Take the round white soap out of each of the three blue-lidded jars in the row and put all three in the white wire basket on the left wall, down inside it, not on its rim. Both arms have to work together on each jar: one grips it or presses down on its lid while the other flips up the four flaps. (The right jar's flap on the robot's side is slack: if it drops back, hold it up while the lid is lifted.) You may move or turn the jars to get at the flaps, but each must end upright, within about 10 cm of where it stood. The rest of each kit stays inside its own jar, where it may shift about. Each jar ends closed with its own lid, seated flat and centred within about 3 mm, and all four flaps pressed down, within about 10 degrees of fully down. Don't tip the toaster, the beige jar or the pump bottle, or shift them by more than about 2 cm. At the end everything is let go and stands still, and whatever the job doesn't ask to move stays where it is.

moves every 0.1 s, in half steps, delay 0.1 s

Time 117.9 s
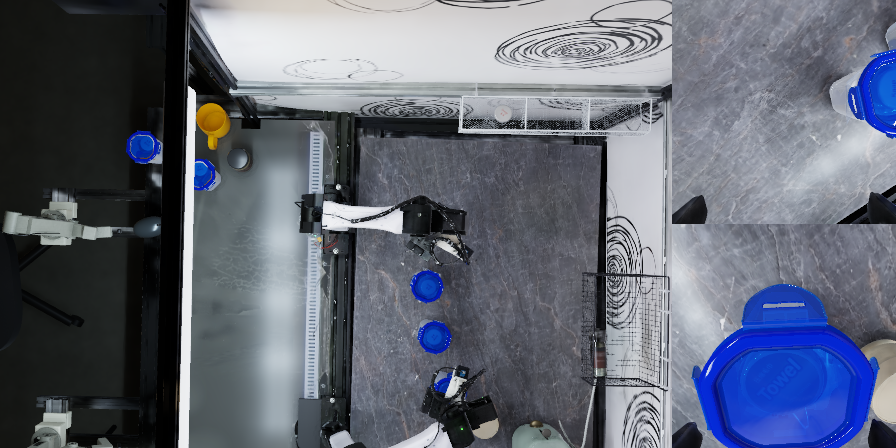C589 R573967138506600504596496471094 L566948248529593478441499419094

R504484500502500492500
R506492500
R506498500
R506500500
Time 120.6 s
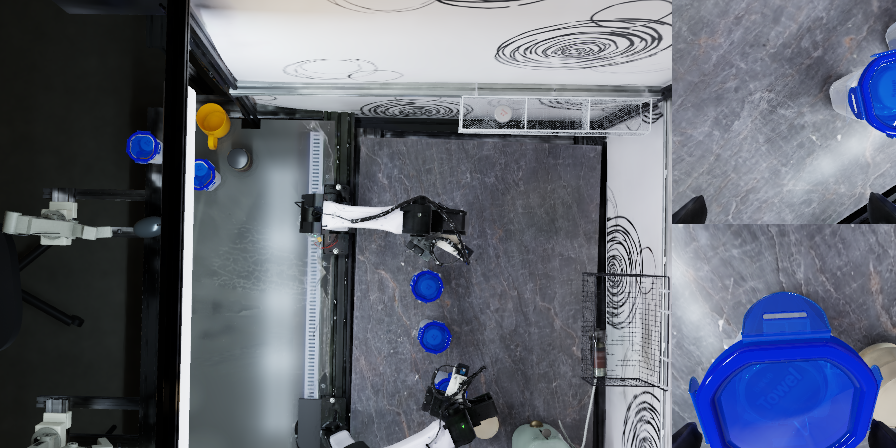C589 R574968139505600502596496473094 L566948248529593478441499419094

R498516506
R496514506
R492514506500498506500
R490512504502498508500
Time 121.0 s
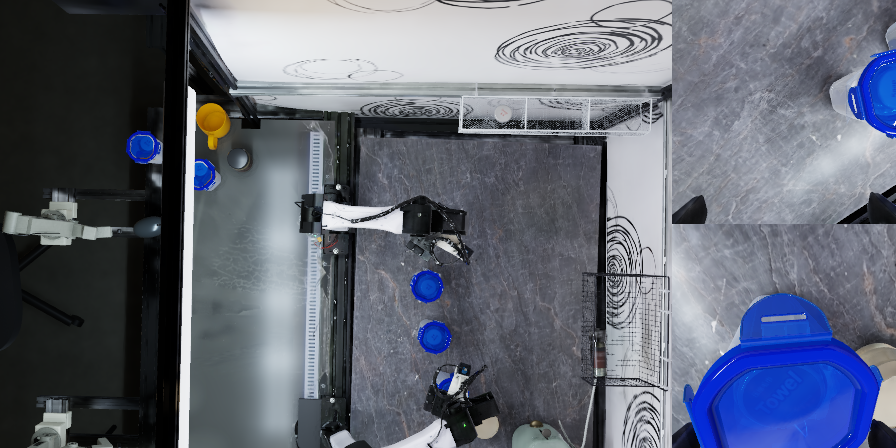C589 R576969139506600501596495473094 L566948248529593478441499419094

R488512506502500508500
R488512504502500508500
R494500500
R500490496
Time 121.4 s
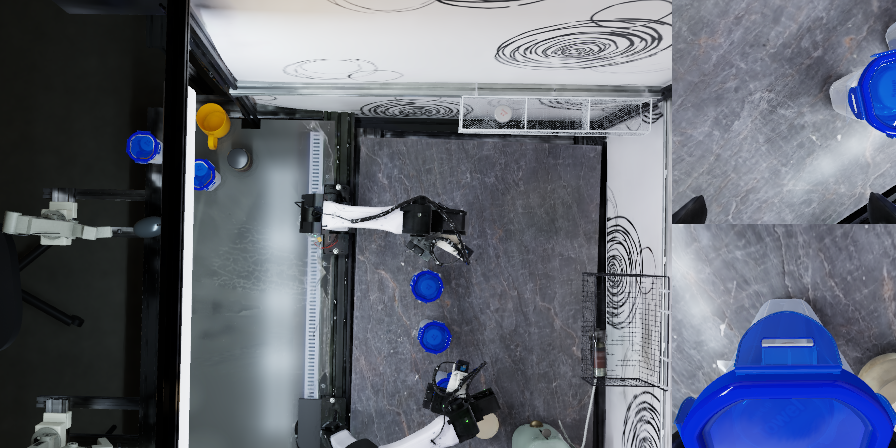C589 R574972140500600501597500474094 L566948248529593478441499419094

R502486494
R502486496
R502486494
R502492496500502498475
R502498496498502500475
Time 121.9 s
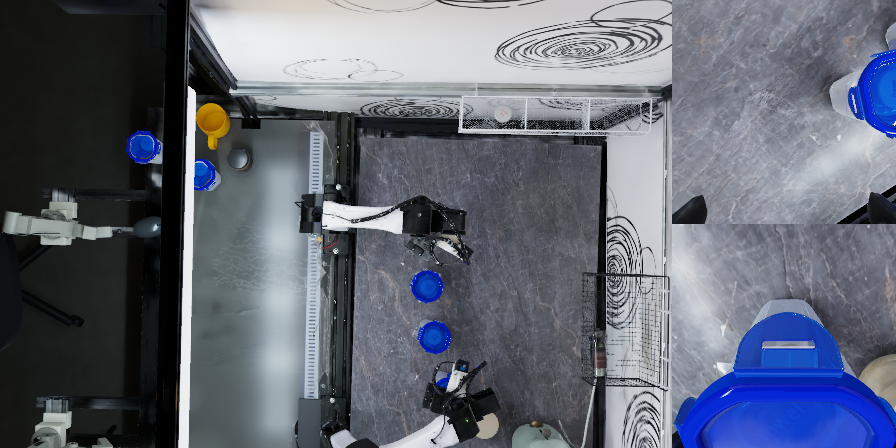C589 R574972140500600502597500474091 L566948248529593478441499419094

R500502498498500500482
R504502496498500500482
R506502496498502498482
R506500496
R506500498
R506500496
R506500496
R506500496
R506500498
R504500498
R504500498
R504500498
R504500498
R504500498
R504500498
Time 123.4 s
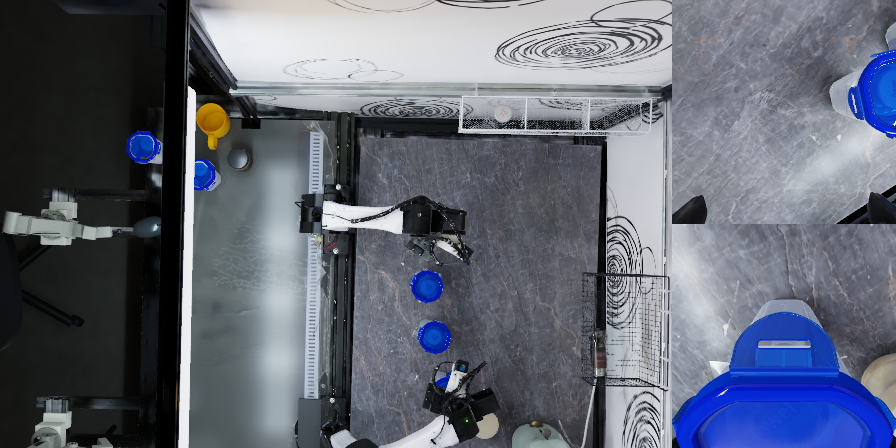C589 R574972140500600501596501473088 L566948248529593478441499419094

R504500500
hold
R504500500
R504500500500500498514
R504500500500500498507
R502498500500498498506
hold
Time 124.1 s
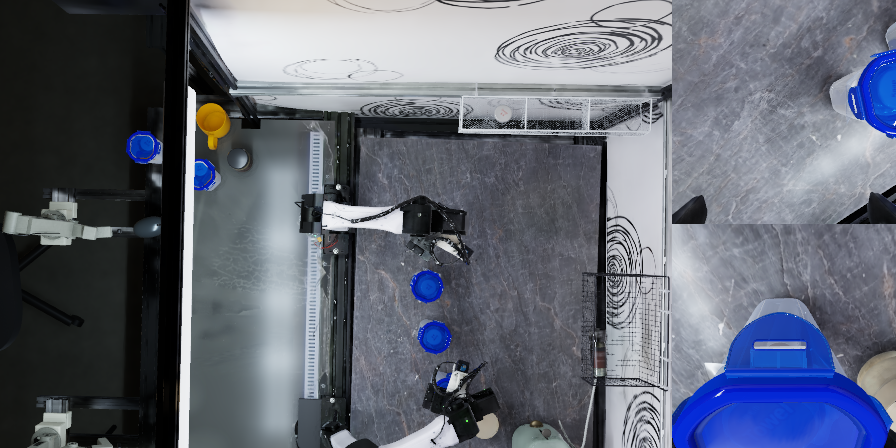C589 R574972140501600500596499473093 L566948248529593478441499419094

R498496502
R498494500
R498490500502500498500
R498484500504500496500
R498480502504500494500
R498476502504498494500
R496470502506498492500
R496468500506498490500
R494464502506498490500
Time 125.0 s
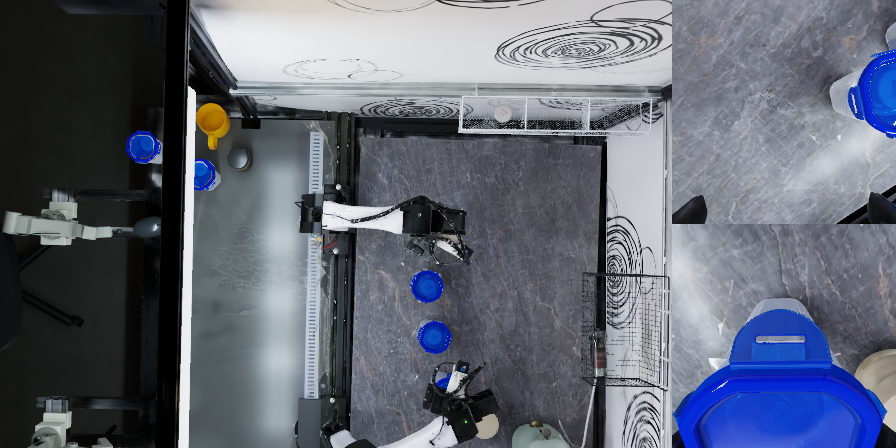C589 R574971140503600501596498473093 L566948248529593478441499419094

R492464506506498490500
R486466512506496490500
R480466517506494490500
R479470521506494492500
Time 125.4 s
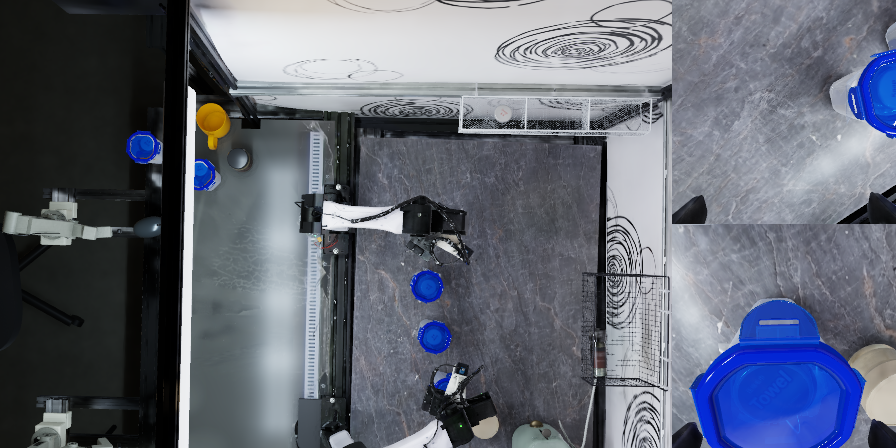C589 R574966140508600503596493474093 L566948248529593478441499419094

R478478519506496496500
R482488510508542502500
R484496504512588506500
R484496504516624508500
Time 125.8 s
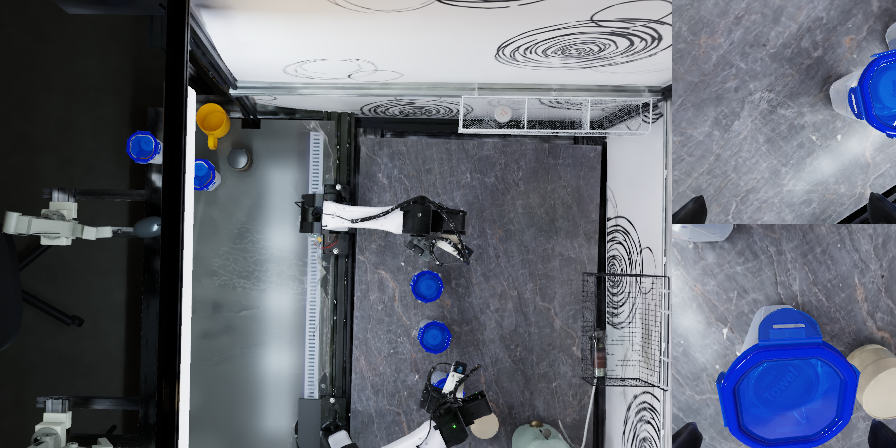C589 R573963142511599505594491466093 L566948248529593478441499419094

R486496504518642508500
R484496504520652509500
R484496502520658509500
R484496502520660509500
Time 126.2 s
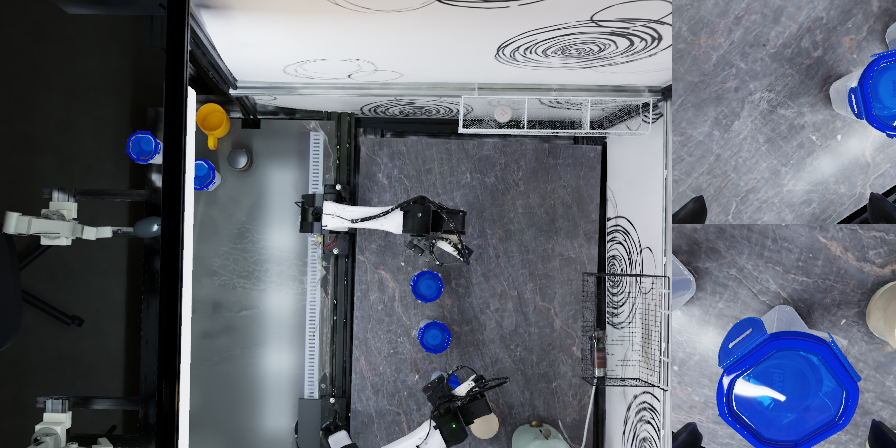C589 R572963142512599504553497415093 L566948248529593478441499419094

R484496502520660509500
R484496502516616508500
R484496504510572506500
R484496504506536504500
